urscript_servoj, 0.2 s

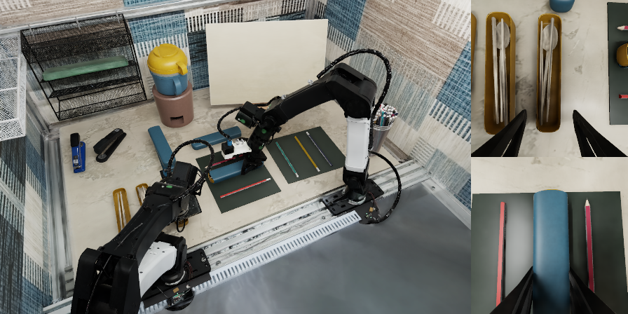R joints 39 103 58 -25 -22 -48, 253 -22 21, 0 50 -87, 100 -1 -1, 45. L joints -39 41 21 -46 -14 -35, 156 230 43, 45 -6 -89, -3 -100 5, 68. Camera -382 294 851, 61 -28 -74, -42 -91 0
servoj([0.6784, 1.7944, 1.0140, -0.4411, -0.3909, -0.8304]) # right
rq_move(132) # right
servoj([-0.6754, 0.7070, 0.3740, -0.8107, -0.2494, -0.6110]) # left
rq_move(70) # left

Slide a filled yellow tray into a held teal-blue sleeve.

servoj([0.6759, 1.8066, 1.0197, -0.4418, -0.3867, -0.8295]) # right
rq_move(75) # right
rq_move(68) # left
